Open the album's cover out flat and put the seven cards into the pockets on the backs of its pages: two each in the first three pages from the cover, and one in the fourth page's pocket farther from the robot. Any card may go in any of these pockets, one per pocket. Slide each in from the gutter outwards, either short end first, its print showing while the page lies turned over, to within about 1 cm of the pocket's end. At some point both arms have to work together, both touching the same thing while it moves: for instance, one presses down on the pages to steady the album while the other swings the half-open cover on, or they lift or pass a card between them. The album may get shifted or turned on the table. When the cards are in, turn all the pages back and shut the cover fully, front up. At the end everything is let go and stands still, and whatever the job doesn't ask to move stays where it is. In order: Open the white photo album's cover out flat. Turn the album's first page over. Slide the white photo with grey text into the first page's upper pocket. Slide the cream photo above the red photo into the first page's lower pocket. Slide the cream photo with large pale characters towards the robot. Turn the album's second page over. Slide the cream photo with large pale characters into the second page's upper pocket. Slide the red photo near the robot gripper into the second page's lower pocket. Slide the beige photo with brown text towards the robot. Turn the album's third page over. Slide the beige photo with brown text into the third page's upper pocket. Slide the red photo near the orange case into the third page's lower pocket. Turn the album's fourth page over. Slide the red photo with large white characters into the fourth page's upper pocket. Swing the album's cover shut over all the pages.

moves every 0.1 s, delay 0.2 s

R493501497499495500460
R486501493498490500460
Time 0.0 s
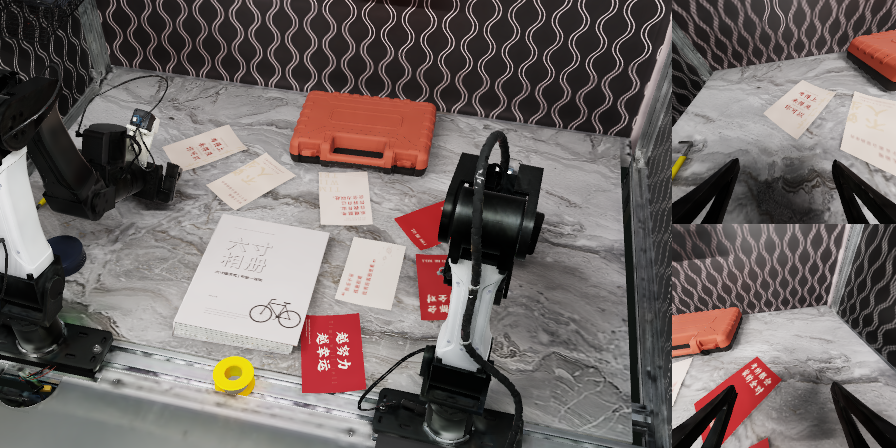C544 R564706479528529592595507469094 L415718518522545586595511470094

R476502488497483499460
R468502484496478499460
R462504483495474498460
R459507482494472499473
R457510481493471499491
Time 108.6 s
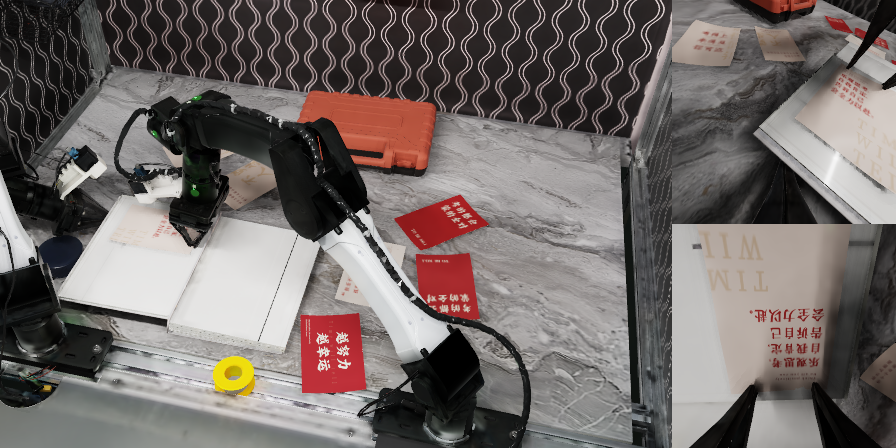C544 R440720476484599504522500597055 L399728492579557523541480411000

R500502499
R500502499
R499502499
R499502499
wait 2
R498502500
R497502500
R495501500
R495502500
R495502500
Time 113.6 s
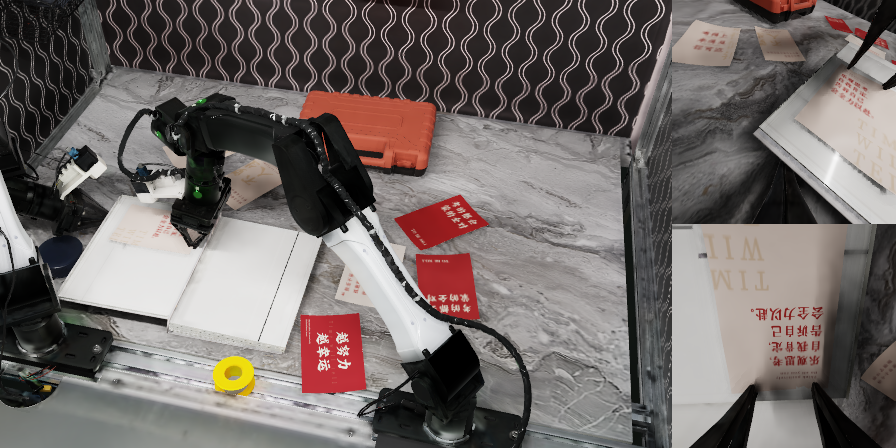C544 R440720475480598505523500597056 L399728492579557523541480411000

R519496495498499495500
R519496495498499495500
R519496496498500496500
R517496496498500496500
R514495498498500497500
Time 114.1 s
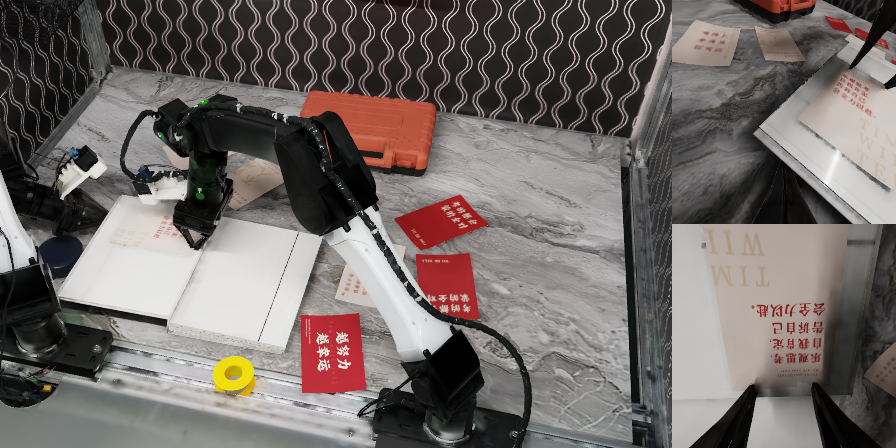C544 R442721475481598504522500597056 L399728492579557523541480411000

R513495499499500497500
R511495499499501497500
R509494500499501497500
R507494500499501497500
R504494501
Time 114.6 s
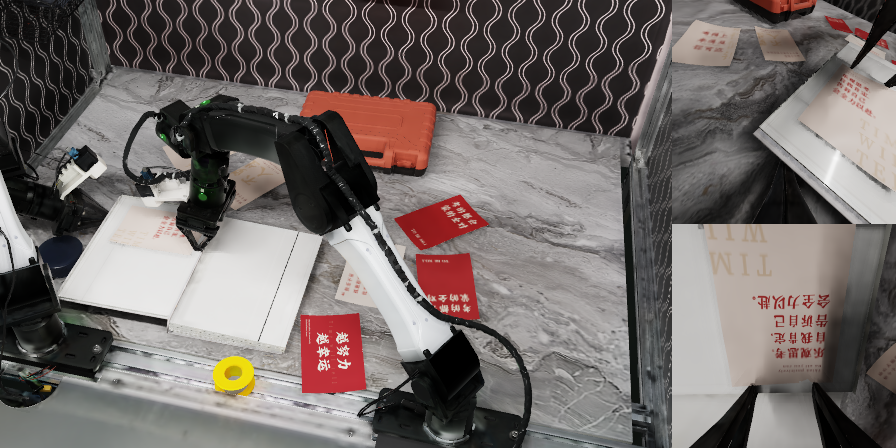C544 R443721474482598503522501598056 L399728492579557523541480411000

R500494505
R499494507
R498494508
R496494508
R494494508
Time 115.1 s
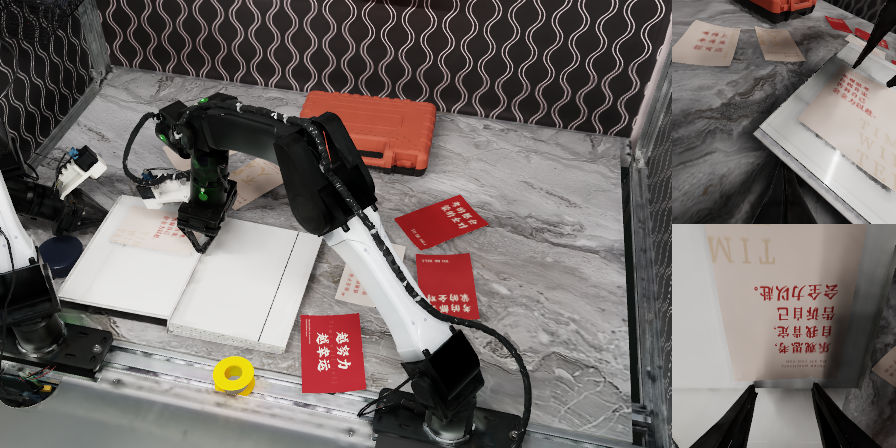C544 R444721473485599501522503598056 L399728492579557523541480411000

R493494509503501502500
R493494508503501502500
R494494508503501502500
R494494507503501502500
R494494507503501502500
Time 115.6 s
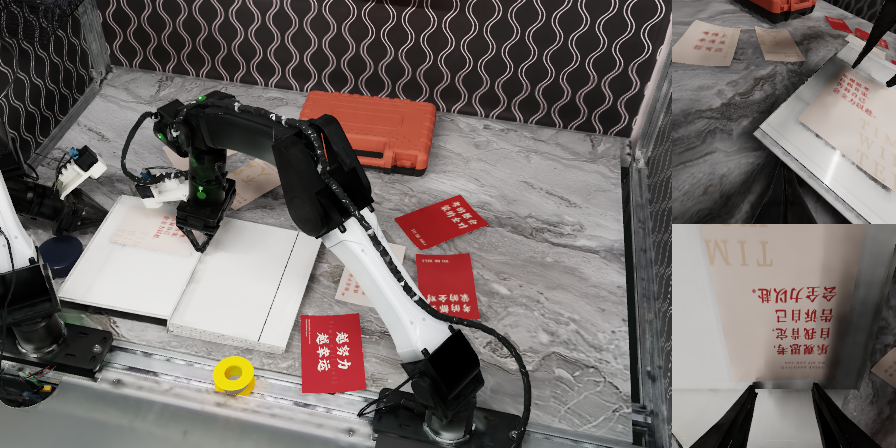C544 R443721474486599500522503597056 L399728492579557523541480411000

R494494507503501503500
R494495507503501503500
R495495507503501503500
R496495506503501502500
R497495505
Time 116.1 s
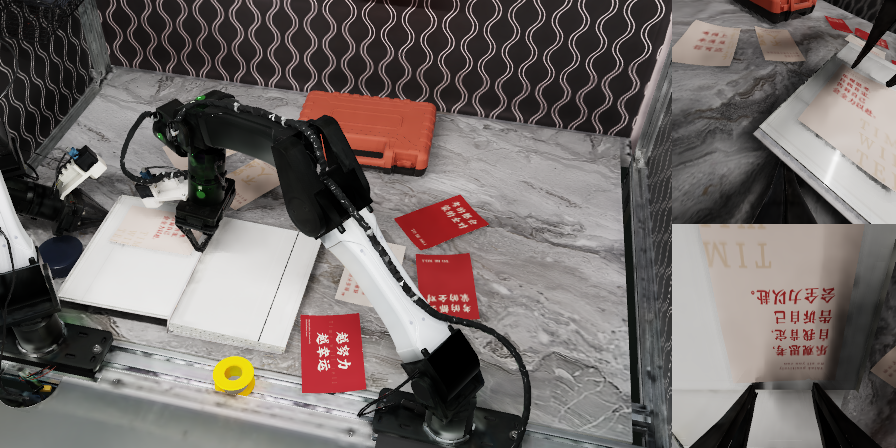C544 R443721474486599500523503597056 L399728492579557523541480411000

R498495503
R499496502
R500496501
R500497500
R500497500
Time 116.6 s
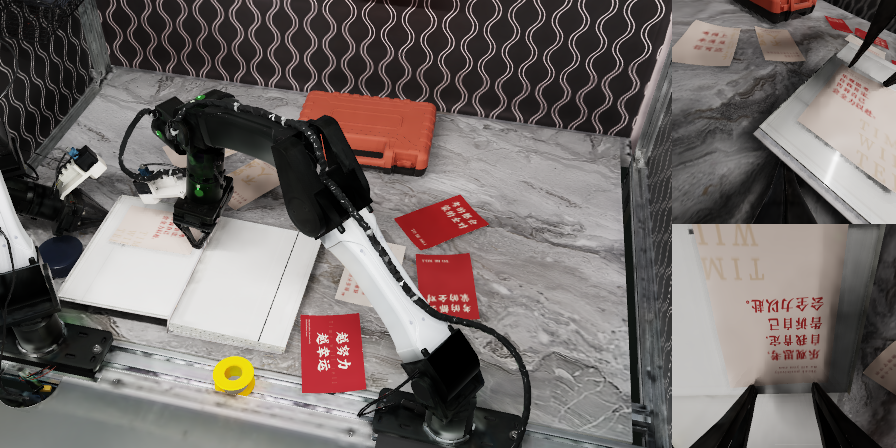C544 R442720475485599503523501597056 L399728492579557523541480411000

R501498499
R501498499
R501499499
R501499499
R501499499
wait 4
R501500499
R501501499
R501502499
R501503498
R500502499
hold
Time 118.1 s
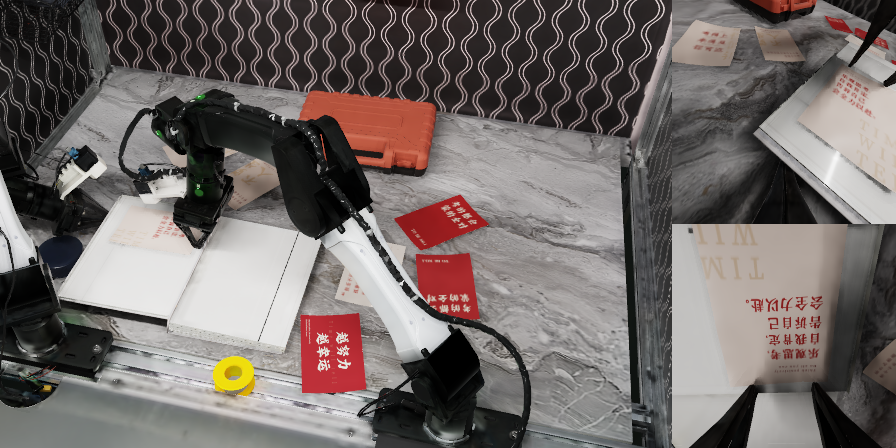C544 R442721475485599502523501597056 L399728492579557523541480411000

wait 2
R498500500
R497500500
R496500500
R495500500
R494500501
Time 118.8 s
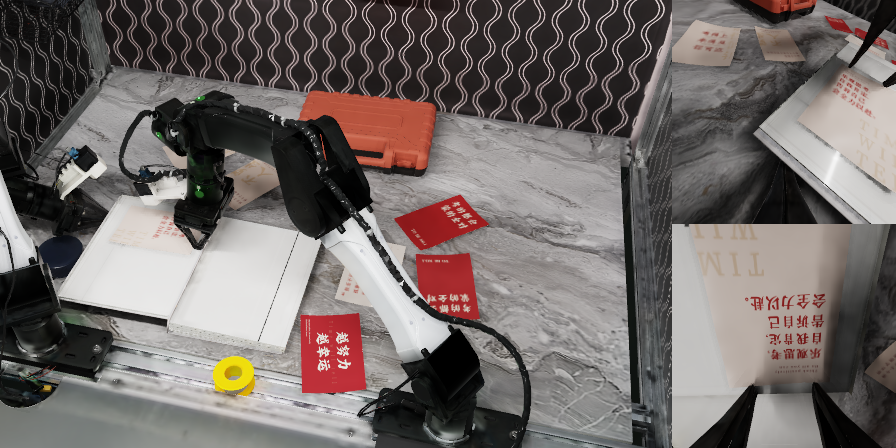C544 R442721475486599503523501597056 L399728492579557523541480411000

R492500502
R492501502
R494505502
R498509500
R500510499497500498500
R501509499497500498500
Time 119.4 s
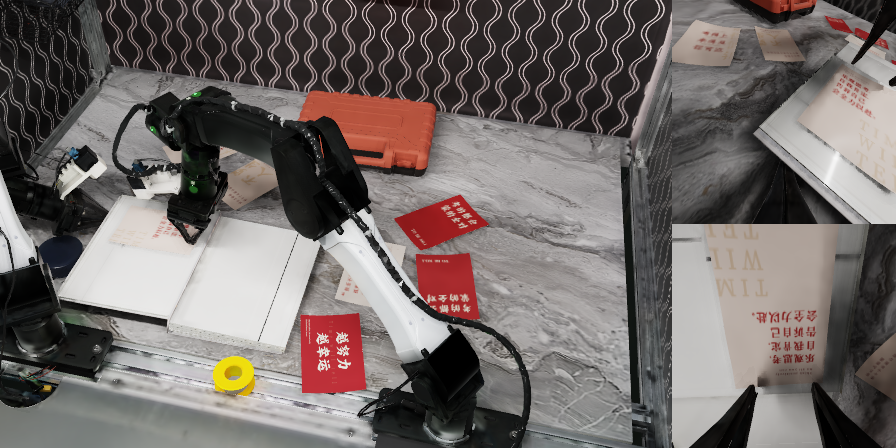C544 R439718476483598505523499597056 L399728492579557523541480411000

R500508500
R500508500
R501508499
R501505498
hold
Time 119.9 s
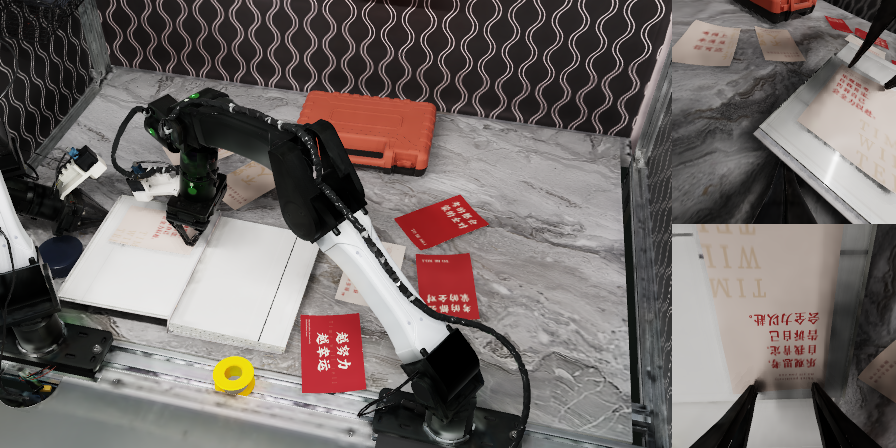C544 R439720476485599503523500597056 L399728492579557523541480411000

hold
R500499500
R501497499
R503496499500500501500
R505496498
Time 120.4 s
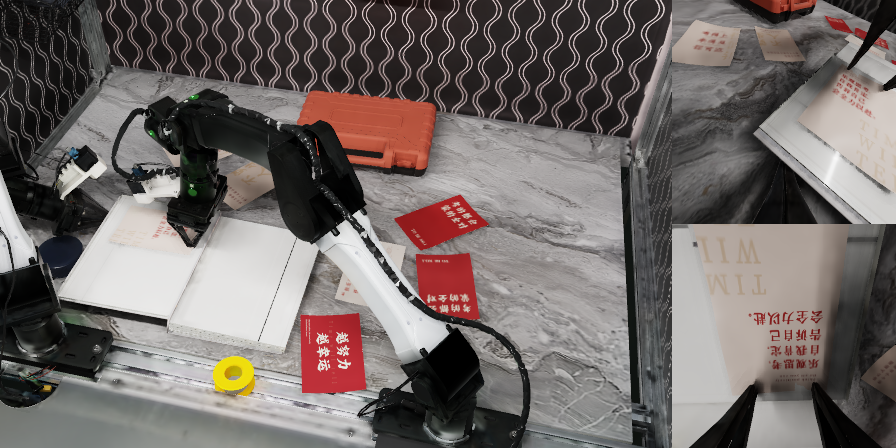C544 R439720476485599503523501597056 L399728492579557523541480411000

R507496498501500503500
R510495496501500504500
R511495495500500504500
R510494496501500505500
R507494499501499504500
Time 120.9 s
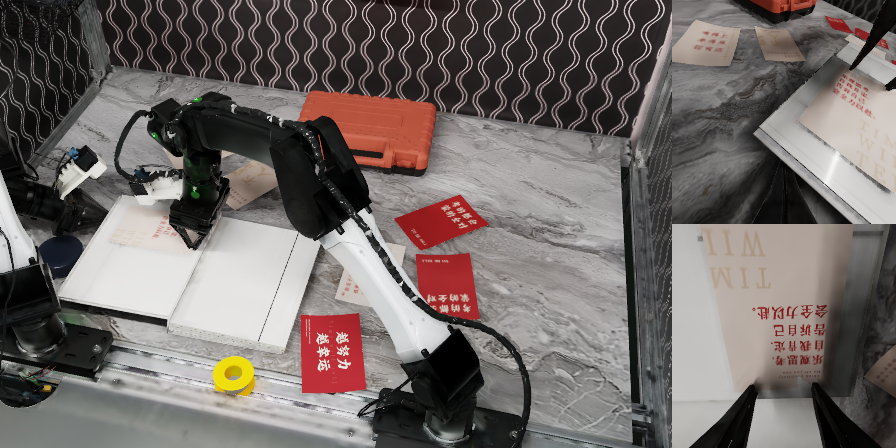C544 R441720474483599503523501597056 L399728492579557523541480411000

R505493500501499503500
R502493502501499503500
R502493502
R502493502
R502493502
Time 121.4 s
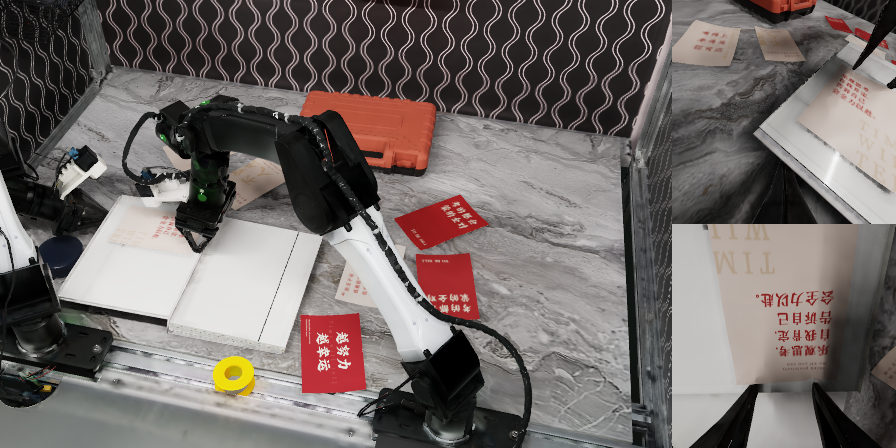C544 R442721473481598502523502597056 L399728492579557523541480411000

R502493502
R502493502
R501493502
R499493502
R498493501
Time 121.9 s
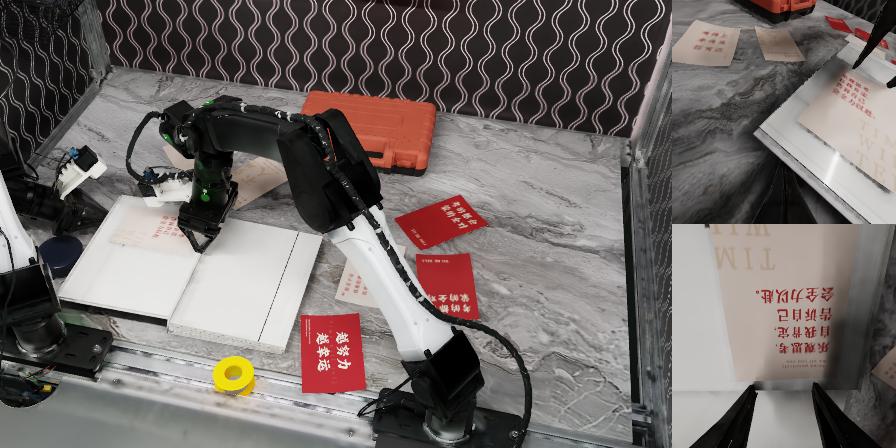C544 R443721473480598502523503597056 L399728492579557523541480411000

R498494501
R498495501
R499498500
hold
R499502500
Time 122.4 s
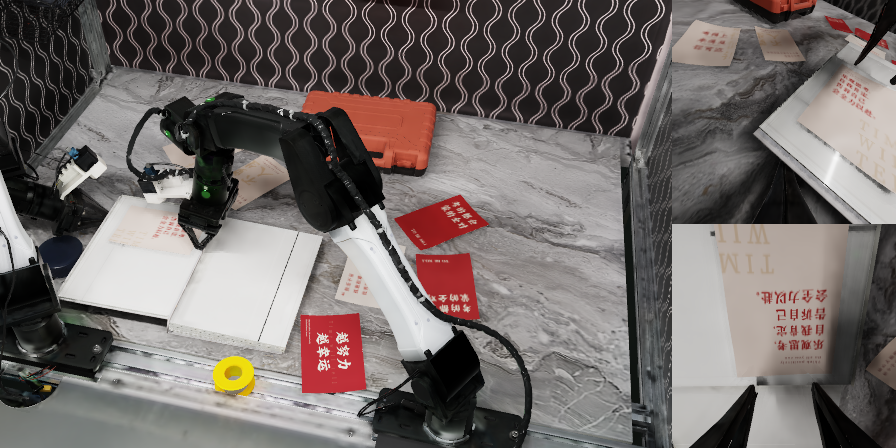C544 R443719474479598503523502597056 L399728492579557523541480411000

R499505501
R498509501
R498512501
R498513501
R500515500
R500515500
R501516500
R501516500
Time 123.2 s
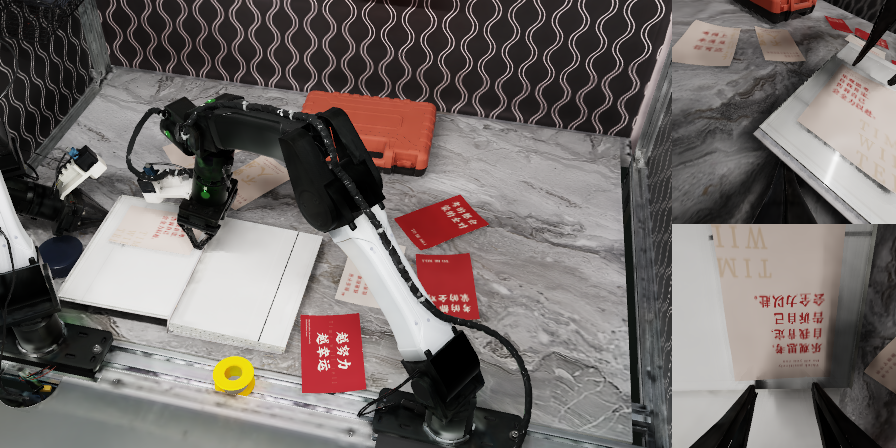C544 R443720474479598504523501597056 L399728492579557523541480411000

R501517500
R499517499
R497516500
R495516501
R494516502
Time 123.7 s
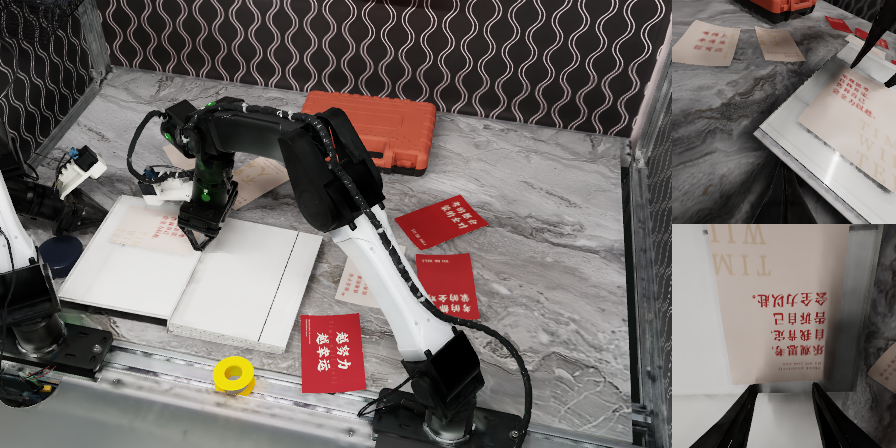C544 R442721474478598504523501597056 L399728492579557523541480411000

R492518502
R492521501498501497500
R492524499498500497500
R492525498498501497500
R493526497497501496500
R492526498497501496500
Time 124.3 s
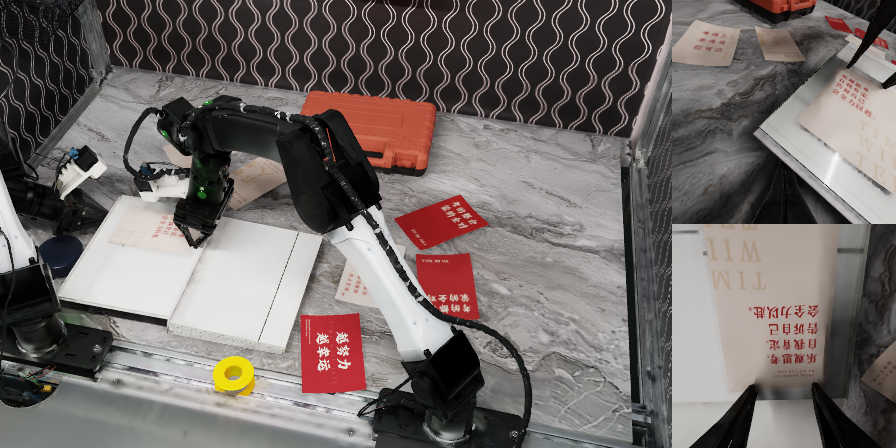C544 R440720476477597506522500597056 L399728492579557523541480411000

R494526498497501496500
R496527497497501496500
R497527496497501496500
R497527496497501496500
R500500500500500500500
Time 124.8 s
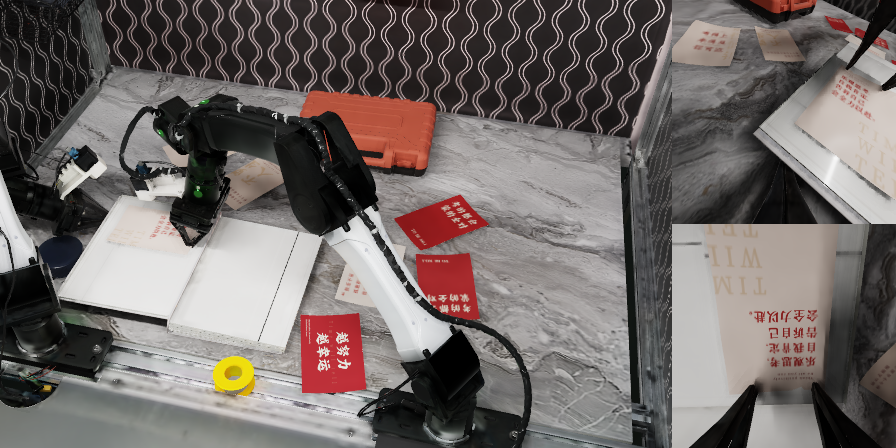C544 R439720476477597506522500597056 L399728492579557523541480411000

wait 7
R500498500500500500537
R500495500500500500537
R501488499500500502521
R502482499500500504500
R503469499501502508500
R505456499501504512500
